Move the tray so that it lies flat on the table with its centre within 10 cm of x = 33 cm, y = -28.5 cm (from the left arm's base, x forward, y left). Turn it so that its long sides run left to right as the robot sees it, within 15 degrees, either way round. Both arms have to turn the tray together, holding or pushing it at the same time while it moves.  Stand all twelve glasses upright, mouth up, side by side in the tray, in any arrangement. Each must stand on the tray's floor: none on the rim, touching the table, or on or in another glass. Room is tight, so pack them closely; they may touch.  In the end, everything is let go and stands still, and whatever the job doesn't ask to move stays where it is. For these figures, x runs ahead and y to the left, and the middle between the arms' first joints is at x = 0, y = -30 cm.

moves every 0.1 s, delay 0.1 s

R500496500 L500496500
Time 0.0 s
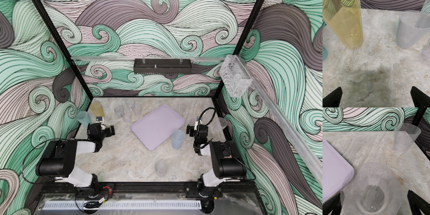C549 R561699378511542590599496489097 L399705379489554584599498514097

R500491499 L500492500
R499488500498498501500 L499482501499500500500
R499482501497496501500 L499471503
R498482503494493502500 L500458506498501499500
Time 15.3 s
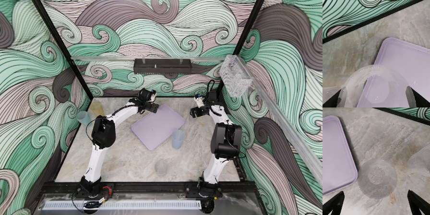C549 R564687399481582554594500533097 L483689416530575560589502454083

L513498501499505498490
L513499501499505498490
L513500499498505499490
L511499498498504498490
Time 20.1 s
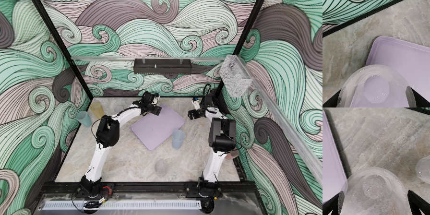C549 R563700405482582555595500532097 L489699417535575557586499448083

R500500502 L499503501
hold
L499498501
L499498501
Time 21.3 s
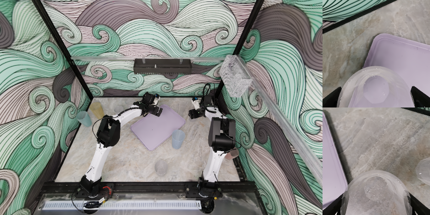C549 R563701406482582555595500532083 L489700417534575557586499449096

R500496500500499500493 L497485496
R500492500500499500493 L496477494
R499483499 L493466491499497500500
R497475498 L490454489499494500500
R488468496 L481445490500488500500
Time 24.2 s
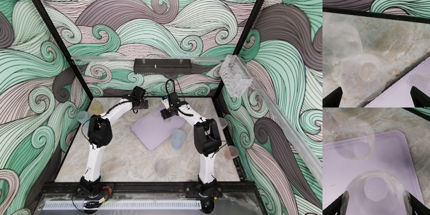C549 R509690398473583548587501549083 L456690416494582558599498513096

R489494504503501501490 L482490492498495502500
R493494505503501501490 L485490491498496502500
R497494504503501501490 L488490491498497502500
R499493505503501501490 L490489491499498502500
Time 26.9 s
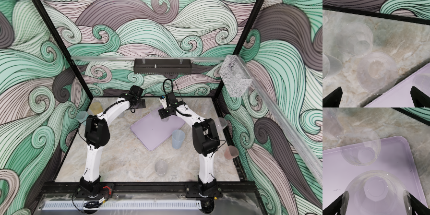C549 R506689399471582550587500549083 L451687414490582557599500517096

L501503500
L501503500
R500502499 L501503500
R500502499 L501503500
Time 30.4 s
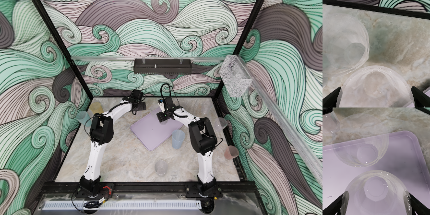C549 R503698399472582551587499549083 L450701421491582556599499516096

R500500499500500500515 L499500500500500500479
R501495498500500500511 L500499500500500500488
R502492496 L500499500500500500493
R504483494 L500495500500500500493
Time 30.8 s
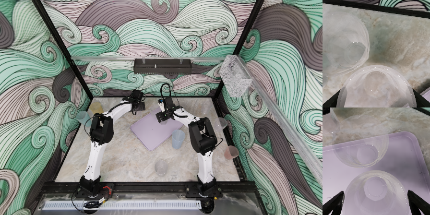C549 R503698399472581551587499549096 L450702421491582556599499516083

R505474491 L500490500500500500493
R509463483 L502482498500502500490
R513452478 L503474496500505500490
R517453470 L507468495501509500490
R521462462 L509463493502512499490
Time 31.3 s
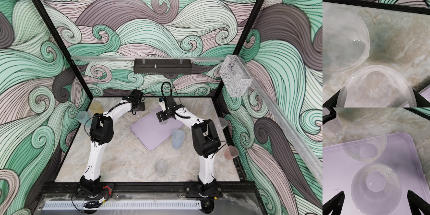C549 R505687395471580553587499549096 L451701420492584554599501513083

R522477459497500499500 L510459492503513499490
R522487457495500498500 L512455490505515498490
R522490456495500498500 L514455488506516498490
R523491455496500498500 L516458487505517498490
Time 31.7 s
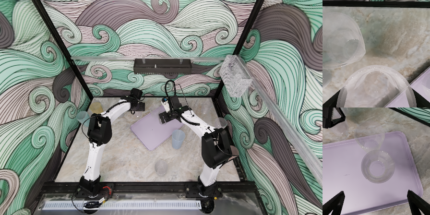C549 R510681383472580552587499549096 L452697416498585552600502501083

R524490454497500499500 L519461487506518497490
R524490454 L520465486506519497490
R524492455497500499500 L521469484506520497490
R524494455497500499500 L526470486507520496490
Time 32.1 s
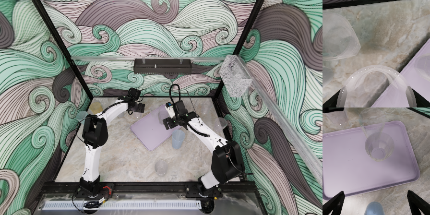C549 R516677370472580553587499548096 L454694410506587550599501485083

R525496455496500499500 L529472487508521496490
R524499456496499499500 L529474488509520495490
R518501468495499499500 L524474493509515495490
R516502471495499498500 L524474496509513495490
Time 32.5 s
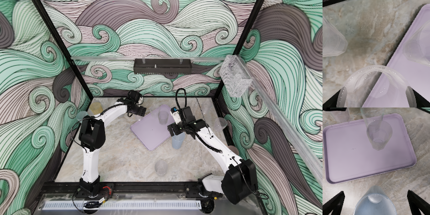C549 R522674358471579553588500548096 L459694404515587547595501468083

R514504474495499498500 L524474499509512495490
R515505472496499498500 L524475498509512495490
R514503474496499498500 L522475498508511495490
R512503478496499498500 L520474499508509495490
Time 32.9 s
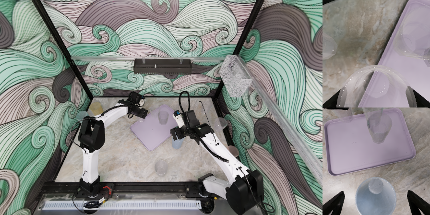C549 R525674352471580553588500547096 L462696402520587545591500459083

R509504484496498498500 L517472502508507495490
R509506485496498498500 L517473501508506495490
R508505485496498498500 L517473501508506495490
R508504484496499498500 L518474500508506495490
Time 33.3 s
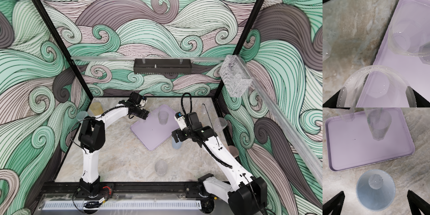C549 R527674349472580552588500548096 L464696402522587545589500455083

R508503484497499498500 L518474500508506495490
R508504484497499498500 L518474500508506495490
R507505486496499498500 L516473501508505495490
R506505490496499498500 L514472502508504495490
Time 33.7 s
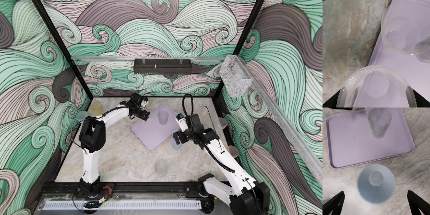C549 R528673347472580553588500548096 L466697400524587544587500452083

R505505492496499498500 L512472503508503495490
R505505493497499498500 L511471504508502495490
R505504493497499499500 L511471504508502495490
R505504493497499499500 L510474504507502495490
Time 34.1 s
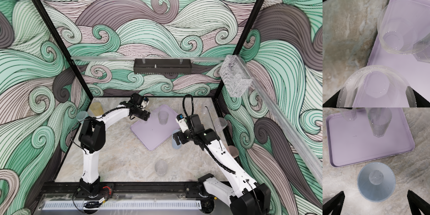C549 R528673346472581552588500548096 L468694400526585545587500450083

R503503494497499499500 L507483503505501496490
R501503495 L504494502
R500502497 L501502501
L500504500
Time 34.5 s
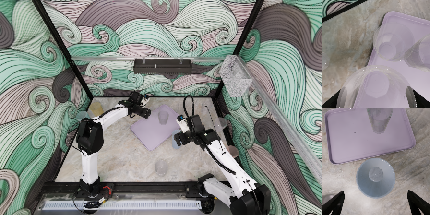C549 R529674345472582550588500548096 L470689401530582550586500449083

L500505499
L500505500
L500504500
L500504500
L499504500
L500504500
L499504500
L499504500
L499504500
L499504500
L500504500
L500504500
L500504500
L500503500
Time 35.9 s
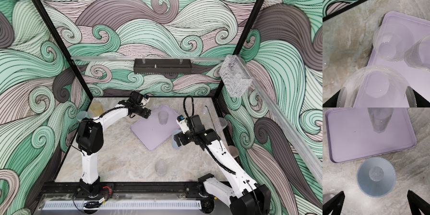C549 R529674344472582549588501548096 L470689401529582549586499449083

L500502500
hold
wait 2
R501509501 L501503499
R501520501 L502506499
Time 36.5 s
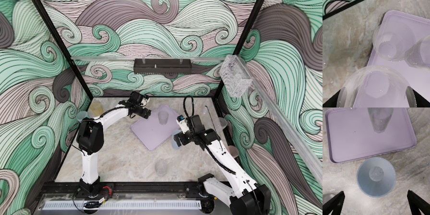C549 R529675344472582549588501548096 L470690401529582549586499450083

R499528503 L503512499
R497526506502499501500 L503516499
R495519510504499501500 L503518500
R495510511505499502500 L503512501
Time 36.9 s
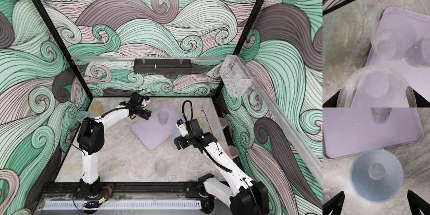C549 R530685343473584547588501548096 L470694400529583548586499449083

R493506514504499501500 L503508503
R492503515503499501500 L502506503
R491503515 L501507502
R493502513 L500508501
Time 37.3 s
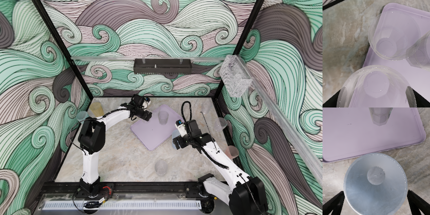C549 R528688346473583548588501548096 L471696400529583548586499449083

R492500512503500501500 L501508502
R493498510503500501500 L501505502
R494498510 L501506502
R495498511 L500506501
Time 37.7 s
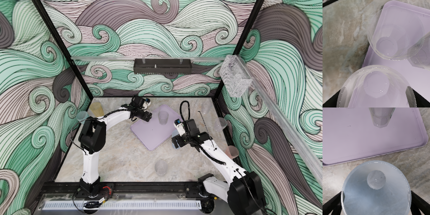C549 R527689348472583549587501549096 L471698401530583548586499449083

R495498511 L500506501
R496497510 L500505501
R496494509 L500503501
R497493508 L501502501
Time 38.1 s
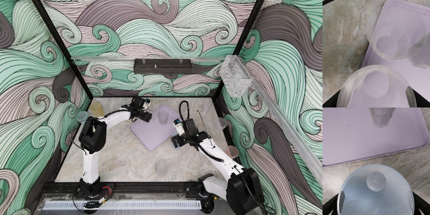C549 R527690349472583548587501549096 L471699401530582548586499449083

R497493507 L500502501
R497493507
R497493507
R498493506
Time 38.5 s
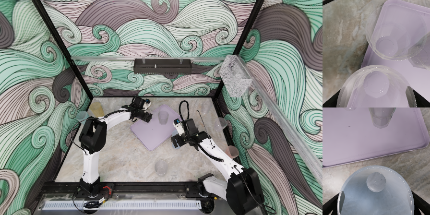C549 R526690350472583548587501549096 L471699401530582549586499449083

R499495505
R500497503
hold
hold
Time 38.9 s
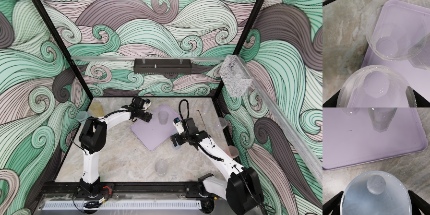C549 R526688351472582550587501549096 L471699401530582549586499449083

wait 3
R500500500500500499479 L500500500499500500515
R500500500500500499479 L500500500499500500515
R500500500500500500488 L500497499499500500511
R501500499500500500493 L499494498
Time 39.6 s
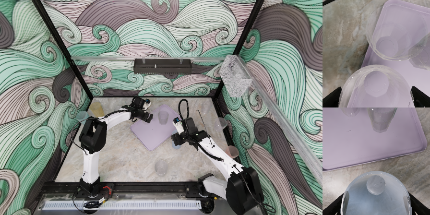C549 R526688351472582550587500549083 L471699401530582549586499449096

R501496499500500500493 L498487497
R501491499500500500493 L497480495
R499482500 L494470492
R498474501 L491460491
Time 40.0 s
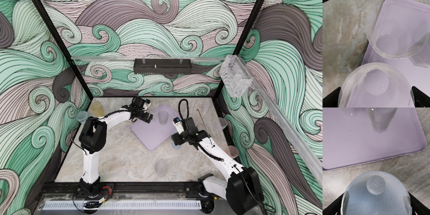C549 R525686351472582550587500549083 L471700400529583547586499449096

R489469506 L481453486
R482469509 L472448484503500499500
R485482506 L476458486503500499500
R483490509497501499490 L471473484
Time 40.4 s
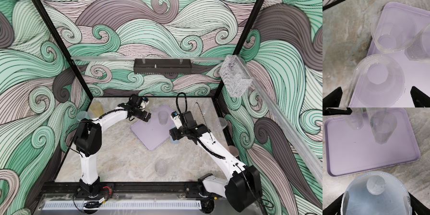C549 R520675356470580552586500550083 L466688397529582550587500451096

R479496511497502499490 L471487482
R473495515497502499490 L469492479498502501500
R469495520 L468487481
R469496522 L469483483501503499500
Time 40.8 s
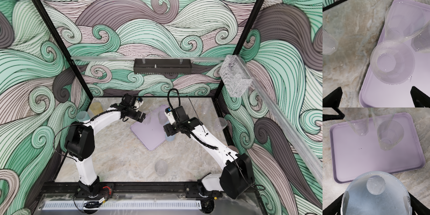C549 R511674361471582549586500550083 L456689393526583548588500452096

R469498523 L470483484501503498500
R468500524 L470486484501503498500
R468500526 L470489483501504498500
R470500526 L472489483501504498500
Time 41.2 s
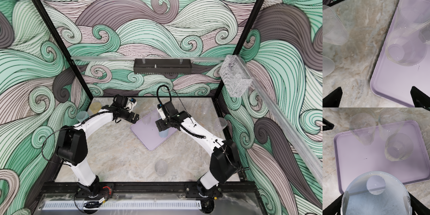C549 R500675368472583548587501550083 L446687389526584548588500453096

R481499519 L482488488502504498500
R485498517 L487487490502504498500
R487497517503501501490 L489489490502504498500
R485497518 L488490489502504498500
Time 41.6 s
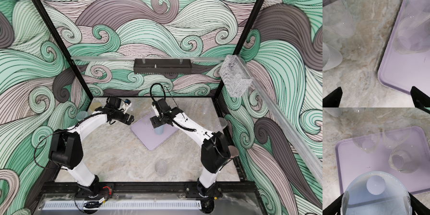C549 R493676374472583549587501549083 L440687387526584548588500452096

R487499515 L487489490502503498500
R489498513 L490487492502503498500
R492496510 L495487494502504498500
R493496509 L496489493502504498500
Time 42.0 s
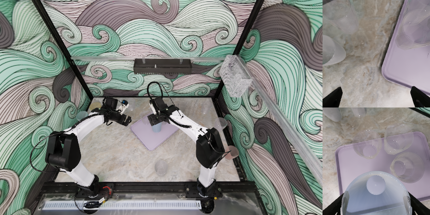C549 R490677378472583549587500549083 L435687386526583549588500452096

R494497508 L496490492501503498500
R493498509 L495490491501503498500
R493499509 L494489492501502498500
R493499509 L494490491501503498500
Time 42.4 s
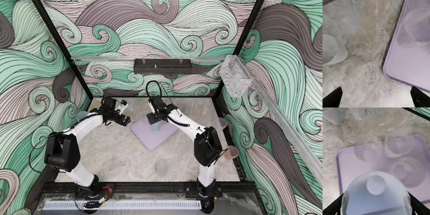C549 R488677380472582549587500549083 L434687386526583549587500452096

R495498506 L496491492501503498500
R497498504 L498491492501503498500
R499498502 L500491492501503498500
R499498501 L501490493501502498500
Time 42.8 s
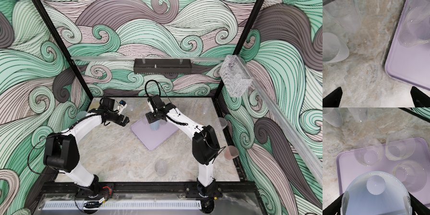C549 R487677382471582550587500549083 L433687385527583548587501451096

R500498501 L501490493501502498500
R500498501 L501490494501502498500
R500498501 L500492494
L500496495
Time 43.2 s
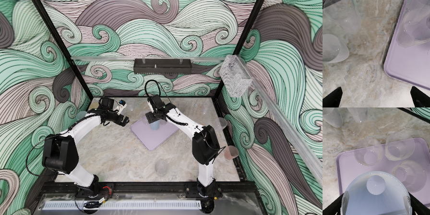C549 R487676382472582550587500549083 L433684384528582550587500450096

L500501496
L500503498
L500502499
hold
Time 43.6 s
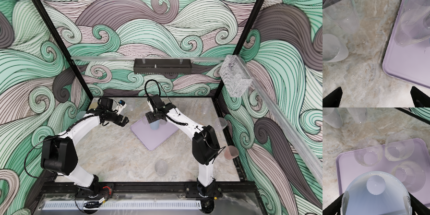C549 R487676382472582551587500549083 L433684383529582549586499450096

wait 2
R498506502
R495511503
R494516504
R494517504
